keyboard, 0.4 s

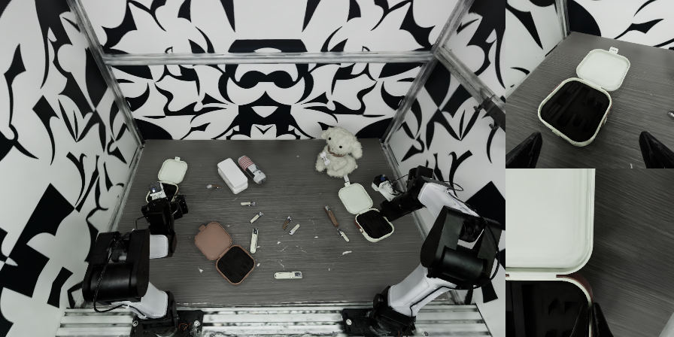R 471 817 457, -11 96 26, 91 -1 41, 2. L -308 805 500, -26 40 88, 95 -5 31, 90. Camera 885, 1 78 63, 100 -1 0

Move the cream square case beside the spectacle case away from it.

R> d41 f5 s14 q6 x2
